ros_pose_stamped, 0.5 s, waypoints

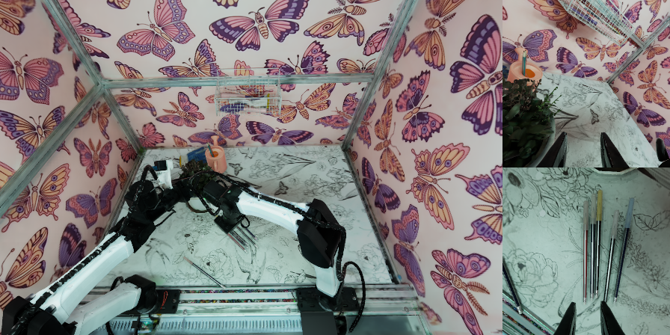R 227 28 122, 12 15 -98, 74 -67 -1, 26. L 324 142 280, 81 -56 -17, -40 -73 55, 32. Camera -119 -64 864, 64 1 -77, -1 -100 -2
right_pose: {position: {x: 0.2268, y: 0.0281, z: 0.1220}, orientation: {x: -0.910, y: -0.403, z: -0.088, w: 0.045}}
right_gripper: {position: 0.0256}
left_pose: {position: {x: 0.3237, y: 0.1418, z: 0.2799}, orientation: {x: 0.764, y: -0.005, z: 0.532, w: 0.364}}
left_gripper: {position: 0.0320}

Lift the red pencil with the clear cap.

right_pose: {position: {x: 0.2212, y: 0.0368, z: 0.0583}, orientation: {x: -0.919, y: -0.393, z: -0.026, w: 0.009}}
right_gripper: {position: 0.0265}
left_pose: {position: {x: 0.3284, y: 0.1513, z: 0.3185}, orientation: {x: 0.718, y: 0.005, z: 0.590, w: 0.370}}
left_gripper: {position: 0.0318}
